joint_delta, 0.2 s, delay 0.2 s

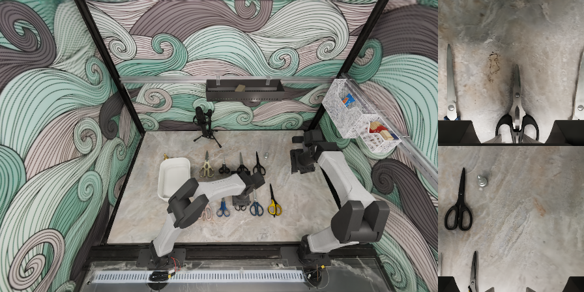R joints -2 88 80 -59 -1 -2, 317 -312 156, 40 0 -92, 1 -100 0, 41. L joints -58 121 92 -54 -13 -57, 214 -42 18, 25 1 -97, 0 -100 -1, 28. Camera -124 62 878, 65 -1 -76, -1 -100 0

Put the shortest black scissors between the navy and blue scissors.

R500500500500500500499 L499487532480498500501
